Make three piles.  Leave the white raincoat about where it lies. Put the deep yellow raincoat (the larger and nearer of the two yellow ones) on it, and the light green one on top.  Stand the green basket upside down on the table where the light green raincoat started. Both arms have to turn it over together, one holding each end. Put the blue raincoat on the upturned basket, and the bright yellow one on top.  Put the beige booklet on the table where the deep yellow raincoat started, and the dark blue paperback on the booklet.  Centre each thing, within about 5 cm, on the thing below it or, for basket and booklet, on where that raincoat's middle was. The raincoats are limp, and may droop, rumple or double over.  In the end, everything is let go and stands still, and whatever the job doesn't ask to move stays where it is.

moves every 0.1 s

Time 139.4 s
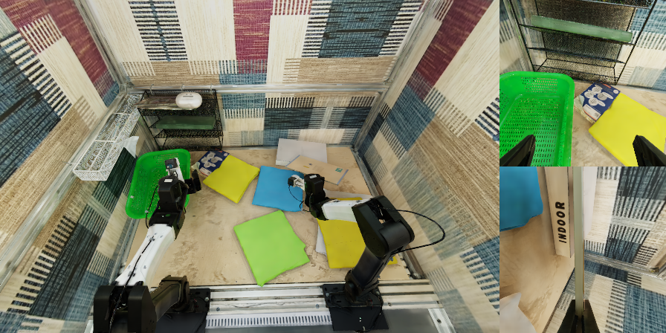C550 R573692396531534589499407536005 L435660379491528596599491512091

R415430477523455514495
R414430471522456515495
R414430466522458516495
R416430461522462517495
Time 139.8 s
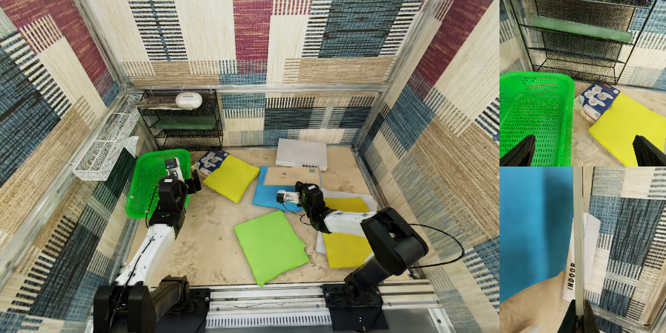C550 R549693385487539591488408537005 L435660379491528596599491512091

R419430457522466518495
R422432453521470518495
R423433450521473520495
R424434448520475521495
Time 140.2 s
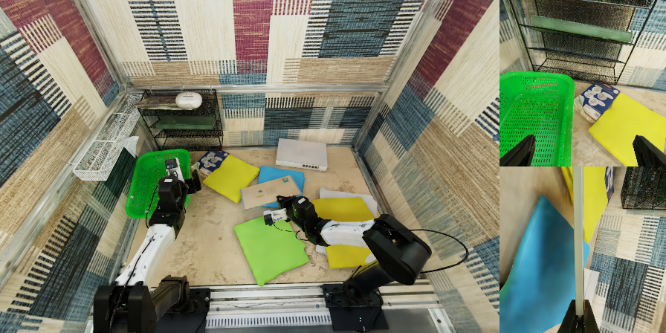C550 R525696368455542579476409534005 L435660379491528596599491512091

R426436447518477522495
R426438447516478523495
R426442447514479524495
R426448446511479523495
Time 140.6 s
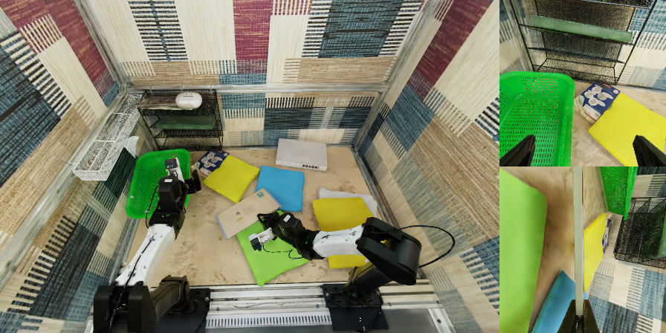C550 R504699347435543562467410527005 L435660379491528596599491512091

R424447446510479524495
R420441447508478526495
R418444444506476525495
R420453456503479523495
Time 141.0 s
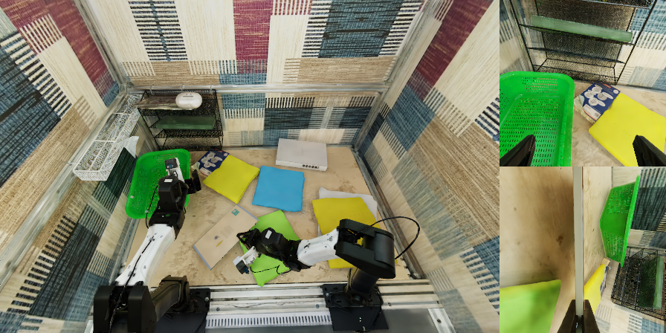C550 R483702329420542543463409520005 L435660379491528596599491512091

R422462467502481520495
R431471489500486517495
R440478502500490514495
R448484511500492511495
